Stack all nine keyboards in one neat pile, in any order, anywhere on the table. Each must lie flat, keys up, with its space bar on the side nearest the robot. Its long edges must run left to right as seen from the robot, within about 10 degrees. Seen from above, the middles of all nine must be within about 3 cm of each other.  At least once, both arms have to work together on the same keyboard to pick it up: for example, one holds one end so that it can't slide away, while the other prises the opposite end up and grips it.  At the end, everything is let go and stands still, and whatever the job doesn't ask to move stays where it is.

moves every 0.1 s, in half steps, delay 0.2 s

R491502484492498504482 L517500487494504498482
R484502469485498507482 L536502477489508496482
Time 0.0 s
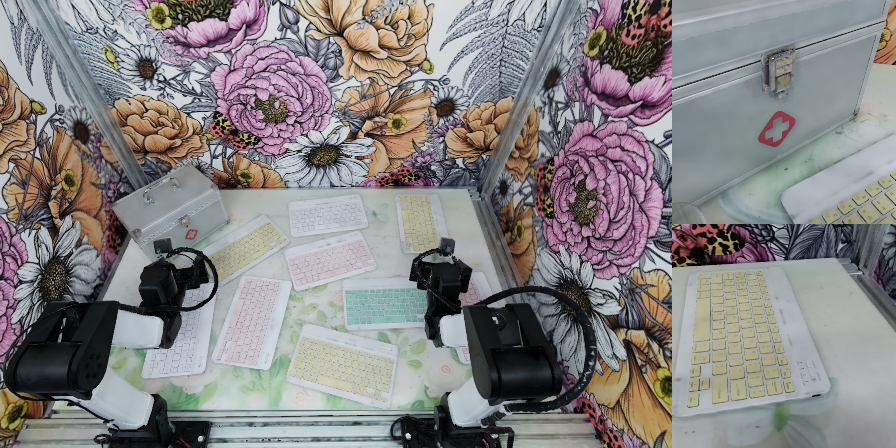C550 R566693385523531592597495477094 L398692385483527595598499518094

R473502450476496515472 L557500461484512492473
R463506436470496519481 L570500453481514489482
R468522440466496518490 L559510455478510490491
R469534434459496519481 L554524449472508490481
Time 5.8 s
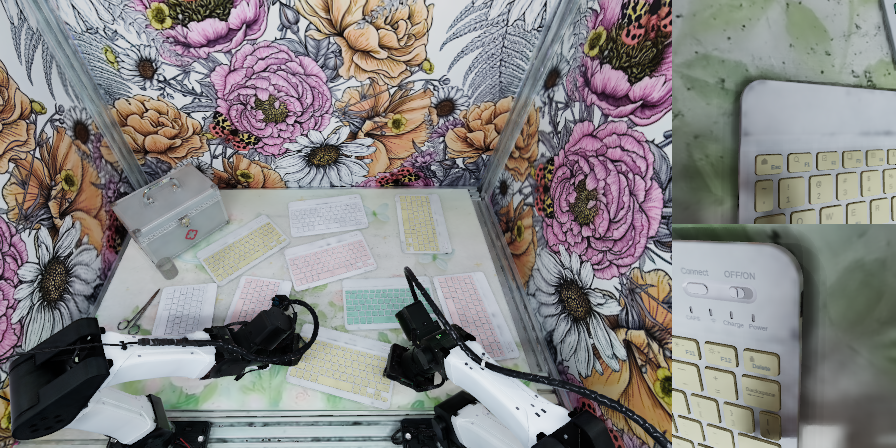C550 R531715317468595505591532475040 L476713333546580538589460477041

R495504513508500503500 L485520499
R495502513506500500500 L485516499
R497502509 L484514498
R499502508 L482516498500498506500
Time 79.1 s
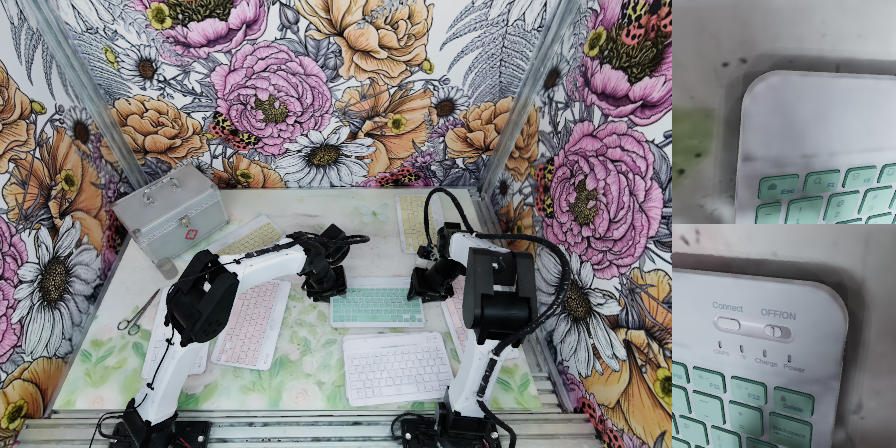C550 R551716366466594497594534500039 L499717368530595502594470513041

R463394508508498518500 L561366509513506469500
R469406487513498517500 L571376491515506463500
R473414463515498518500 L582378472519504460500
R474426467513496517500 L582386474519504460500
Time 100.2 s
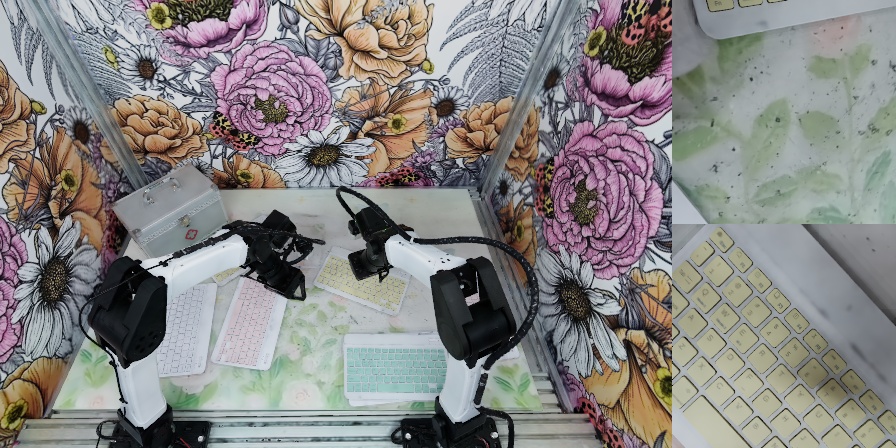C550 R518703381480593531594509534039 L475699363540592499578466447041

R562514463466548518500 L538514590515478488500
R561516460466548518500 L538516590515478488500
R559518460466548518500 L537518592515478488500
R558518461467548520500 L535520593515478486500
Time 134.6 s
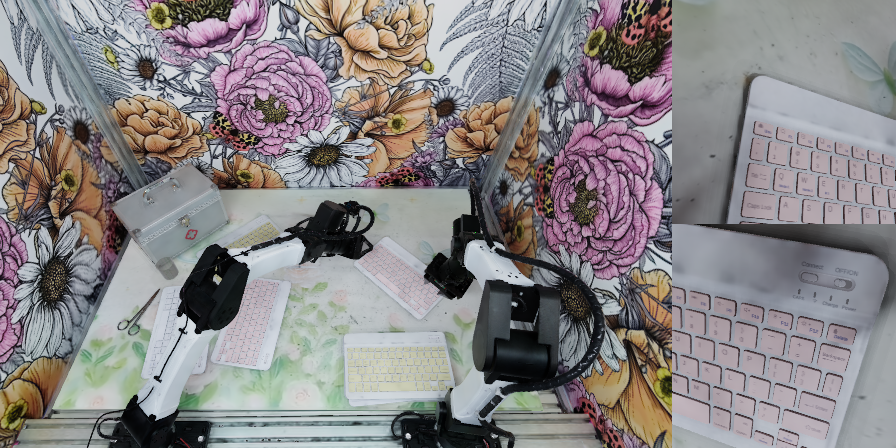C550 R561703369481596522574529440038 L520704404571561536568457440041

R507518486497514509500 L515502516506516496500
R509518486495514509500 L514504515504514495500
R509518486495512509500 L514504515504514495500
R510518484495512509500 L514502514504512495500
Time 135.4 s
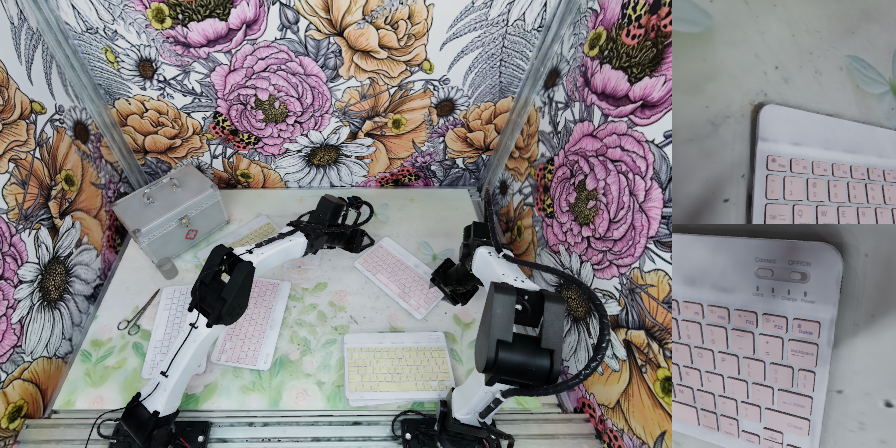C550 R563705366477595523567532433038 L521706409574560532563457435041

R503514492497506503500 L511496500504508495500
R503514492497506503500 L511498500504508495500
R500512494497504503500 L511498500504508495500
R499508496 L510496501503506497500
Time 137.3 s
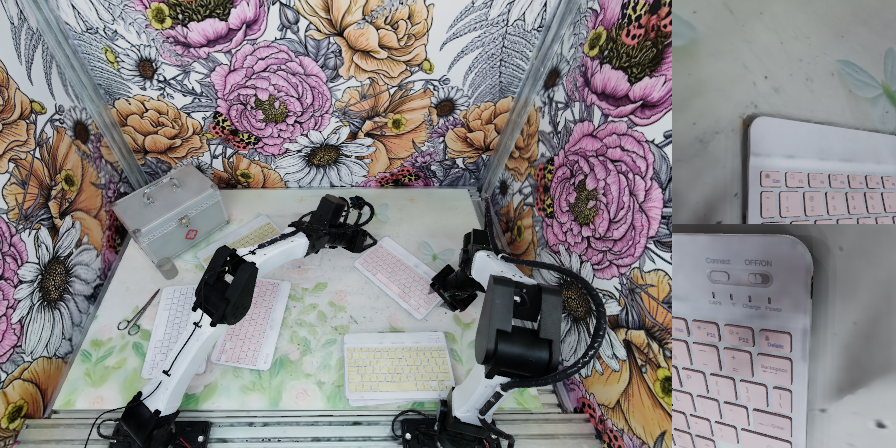C550 R564712365476595520564531430038 L523708410577557531559457432041

R501516509505496498500 L501542492497496503500
R502518507 L499544491494496504500
R500516506 L497548490494496504500
R500516506 L497550490494496504500
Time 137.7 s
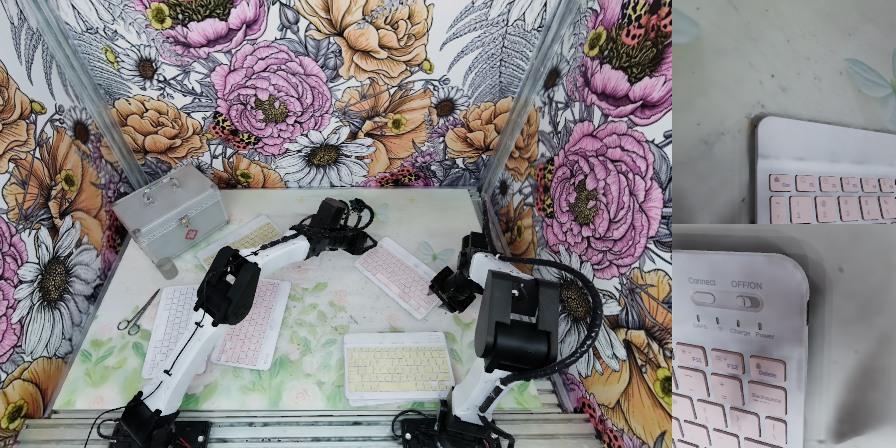C550 R564715366476595521564532430038 L524710411577555532559458431041

R500510506 L498544489494496504500
R500506506 L497536490494496504500
R501504504 L497530490494496504500
R501504503 L497526490494496504500
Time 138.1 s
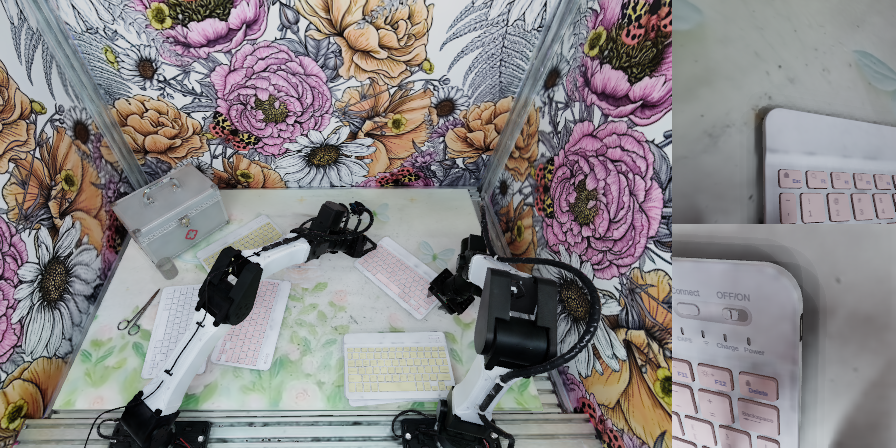C550 R564717367476595522564532431038 L523713410577556531559458431041

L497528490494496504500
L497528490494496506500
L497524490494496504500
L499518491495498502500
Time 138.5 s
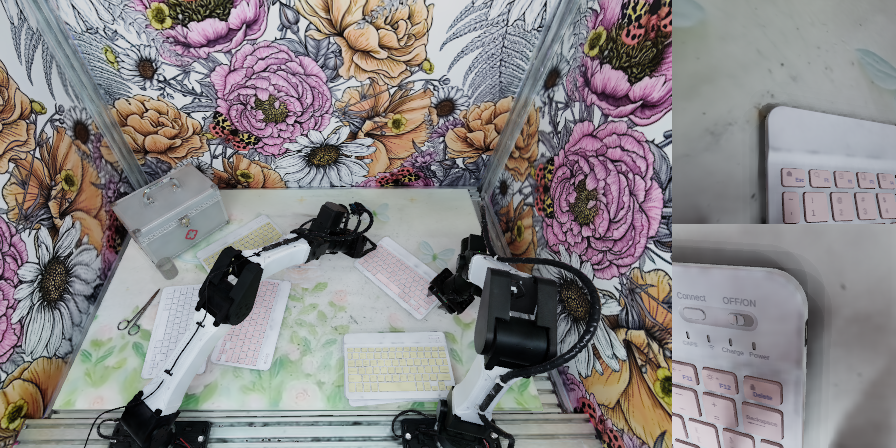C550 R565717367476595522565533431038 L523714410576556532560458432041

L500512494
L498510493
L498510493
L498510493
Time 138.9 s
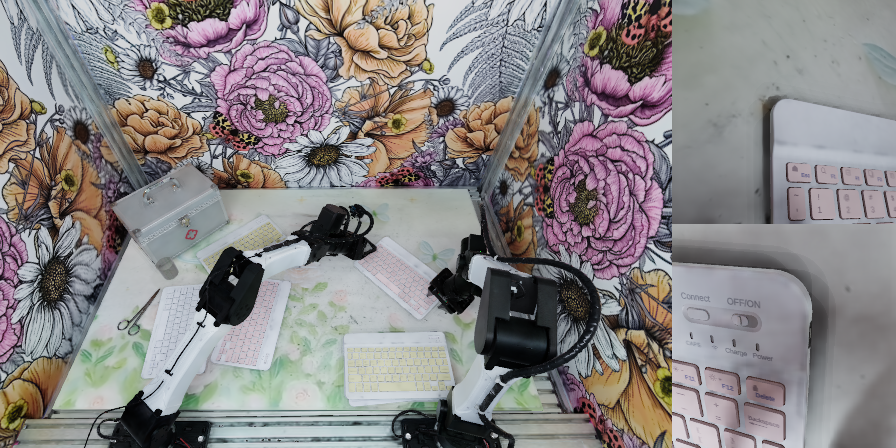C550 R564716367476594522565533432038 L523715410576556532560457432041

L498510493
L498510493
L498510493
L498510493
L498510493
L498510493
L498510495
R501502498 L501506490
L505502487
L508502484
L509504480
L509504480
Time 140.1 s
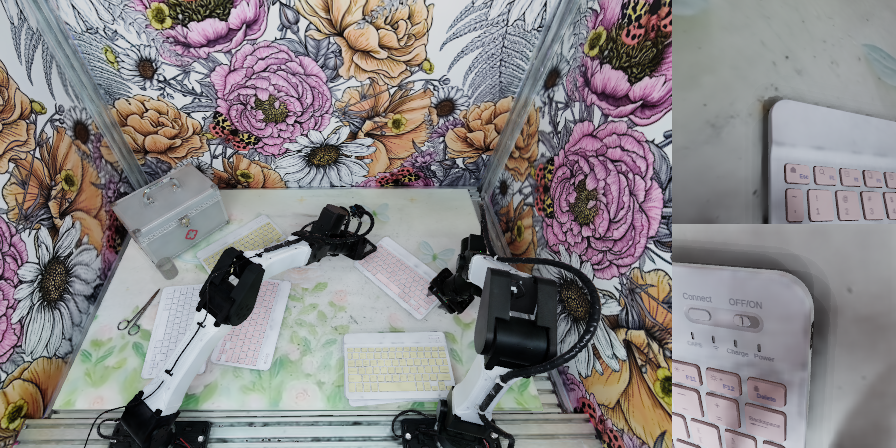C550 R564716367476594522565533432038 L524715410576556533560458432041

L510504478
L510504478494500504500
L510504478494500504500
L510502478494500504500
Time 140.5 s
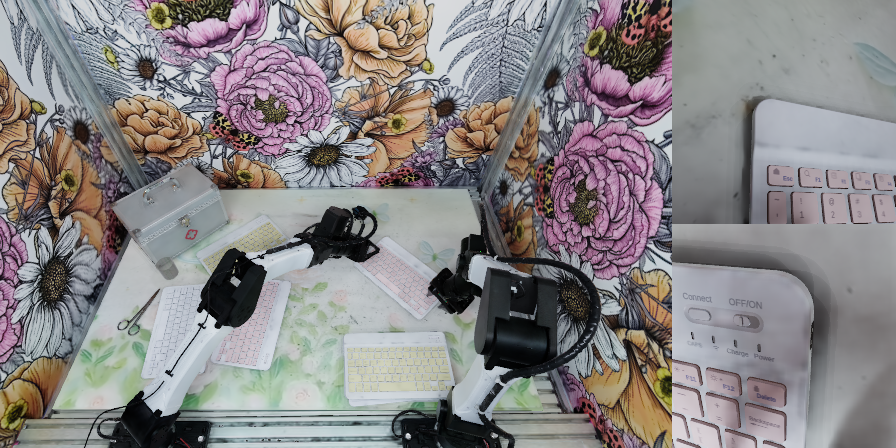C550 R564716367476594522565533432038 L526715408576556533560458432041

L508502477495500502500
L509502476495500502500
L512502472493502502500
L515502471493502502500
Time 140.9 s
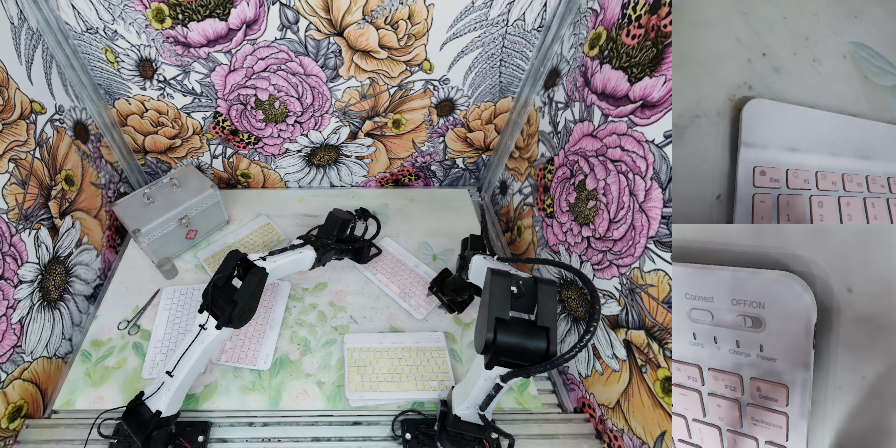C550 R564716367476594522565533432038 L527715407575556535562459433041

L518502468493504502500
L513502471493504502500
L509502476493504502500
L506502477493504502500
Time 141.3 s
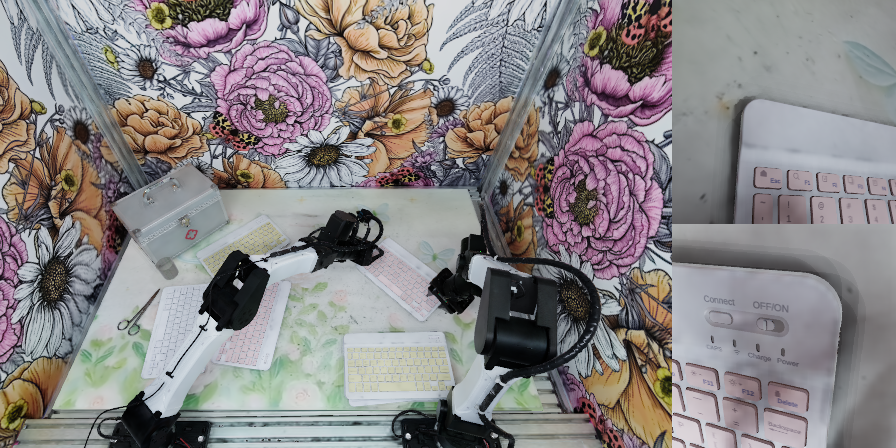C550 R564716367476594522565533432038 L529715406575556536562459433041

L506502477493506502500
L506502477491506501500
L506502477491506501500
L508500477493506502500
L507500479493506502500
L507502479493506502500
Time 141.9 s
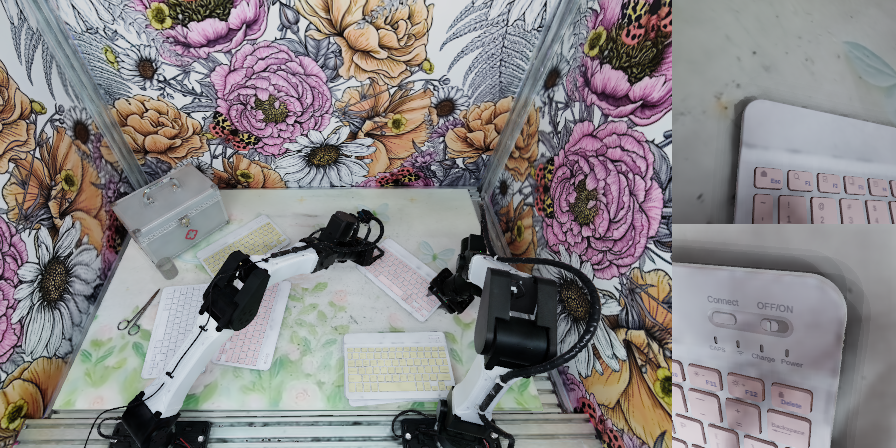C550 R564716367476594522566533432038 L529715406575556536563459434041

L509500482494506500500
L509500482496506499500
L510500484496506499500
L510500484496506499500
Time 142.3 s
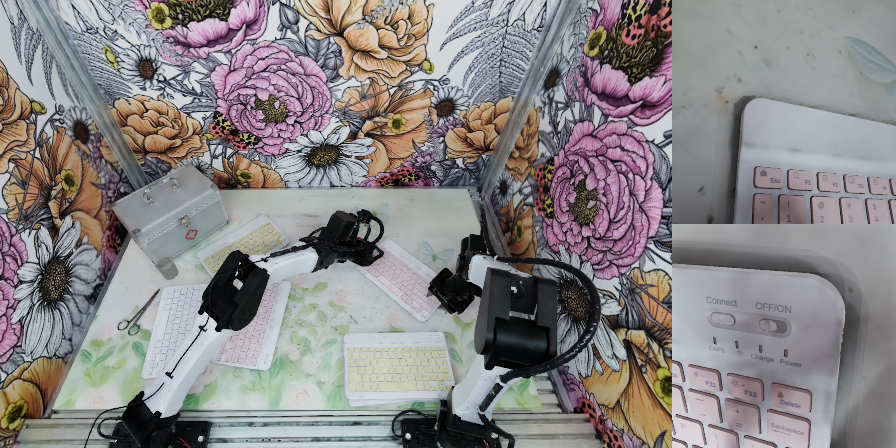C550 R564716367476594522566533432038 L528715406574557535563459434041

L510500484496506499500
L510500484496506499500
L511500487496506499500
L511500487
L511500487
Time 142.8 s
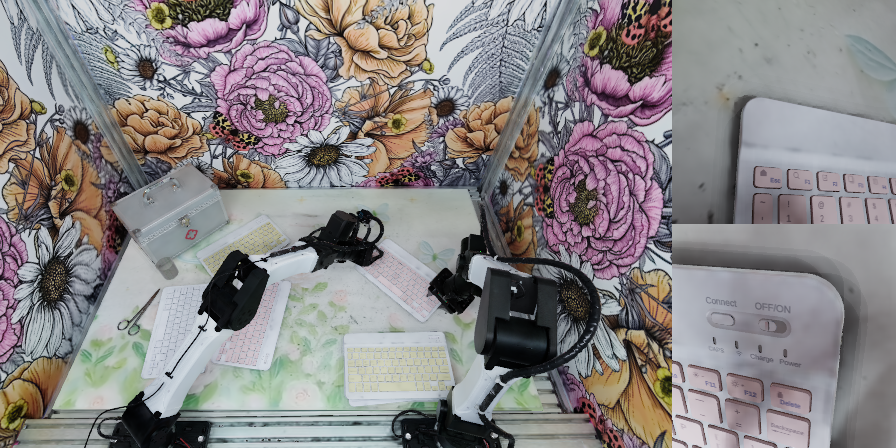C550 R564716367476594522566533432038 L528715405574558535563459434041

L511500487
L511500487
L511500487
L511500487
L511500487
R503502499 L514502484
R503504499 L518502479
R503504499 L518502479497506497500
R501504498 L518504479497508497500
R501506498 L518504479495510496500
R501506498 L518504479496514494500
R497502503501500503500 L518502479496514494500
R495500509 L518500479494514494500
R490492516505500504500 L523488478496516492500
R490482522509500505500 L526478480499516491500
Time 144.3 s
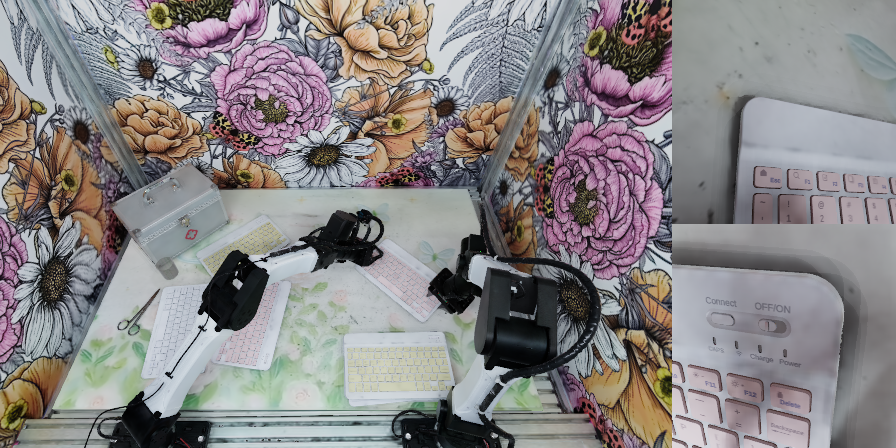C550 R564716367476594522566533433038 L528715405574558535563459435041

R488468528513498507500 L533462474500518487500
R486454533514498507500 L541444470504520484500
R480424525511498510500 L541416462498522487500
R476390519509498512500 L540388455496522488500
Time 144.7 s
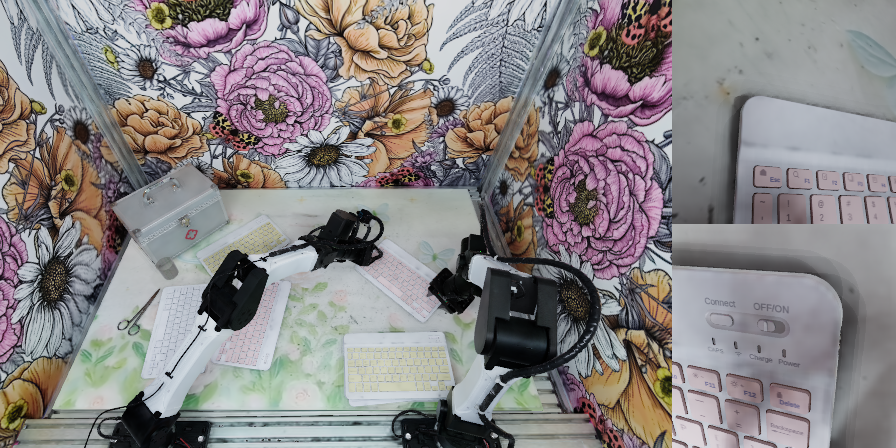C550 R565717367476595522566532432039 L528715405574559533563458435041

R478370532517496512500 L541364468504518484500
R480380544524496511500 L543364481511516481500
R479406548528496510500 L549364494518516474500
R476432544526496511500 L555364501523516470500
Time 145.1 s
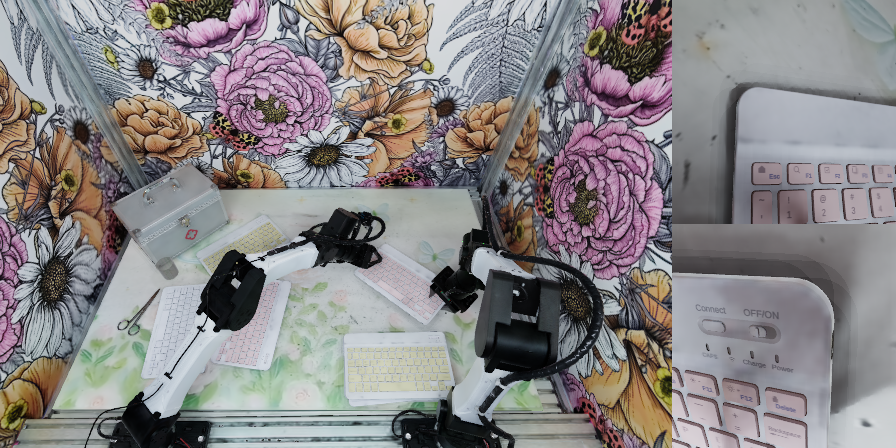C550 R565709364476596515566528430039 L526715399570567524565455439041

R474442544526496511500 L557364506527516467500
R475440546528496512500 L559364508529514466500
R476440549528496512500 L559364508529514466500
R477444547528496512500 L558366510529514466500
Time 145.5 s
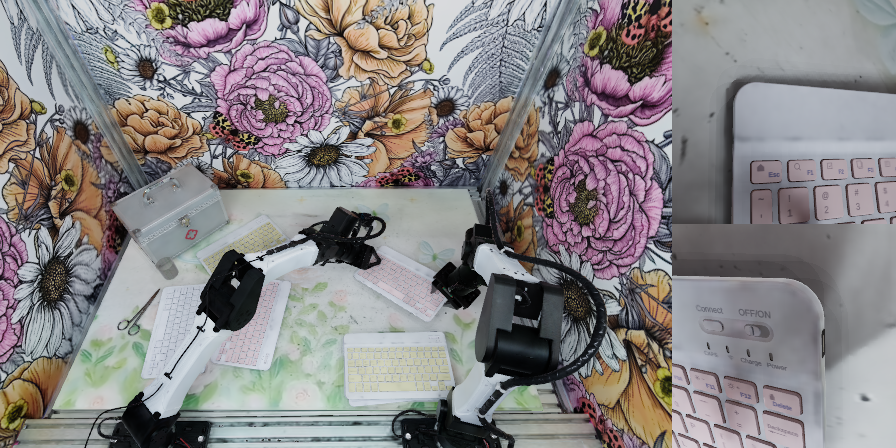C550 R565707364476596515566527430039 L525715398569569522565454439041

R476434549528494510500 L559344515532512465500
R476444544526494511500 L557356512529512466500
R476450544523494513500 L557366508527512467500
R473458535523488513500 L554368496529508466500
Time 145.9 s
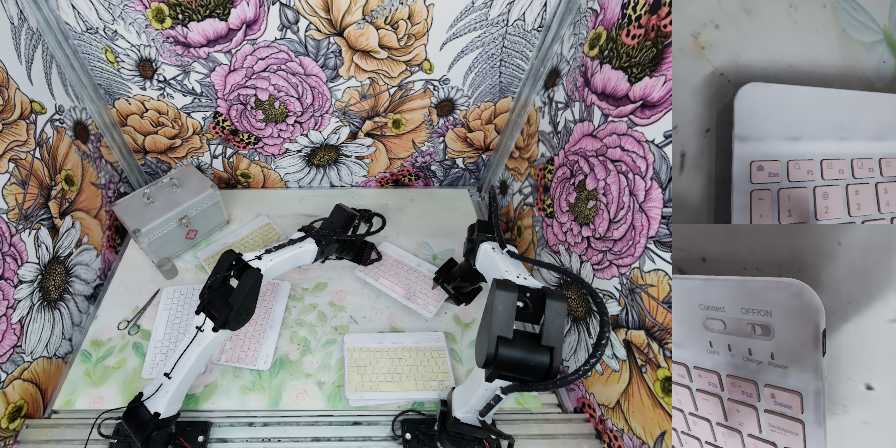C550 R565702365477596518566529431040 L526710400570567524564454438041

R471464528525482513500 L552370485530504464500
R471462511524476515500 L544370465530496464500
R470460496522472516500 L540372453531488467500
R466462477519466519500 L537378437530482468500
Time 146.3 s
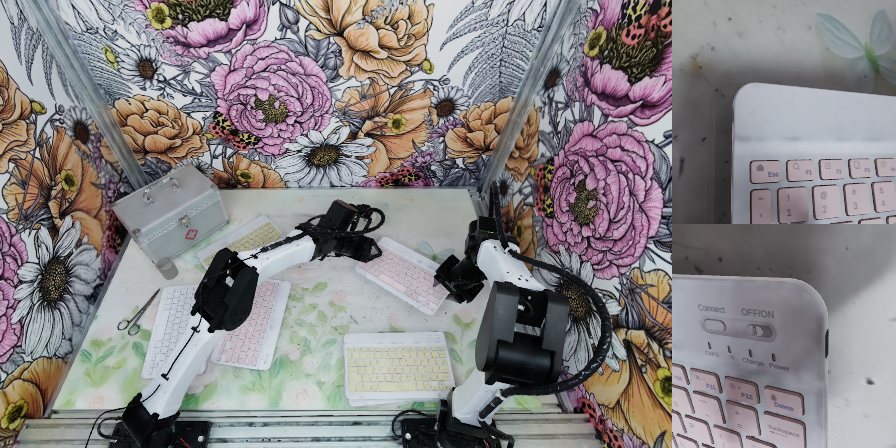C550 R566700365477595520570530435040 L525705398571565527565454440041

R458468462514462520500 L537380433529478466500
R453476472513468524500 L541388457529484466500
R448478467510466525500 L539388463530480464500
R446482461509464529500 L537386462531476460500
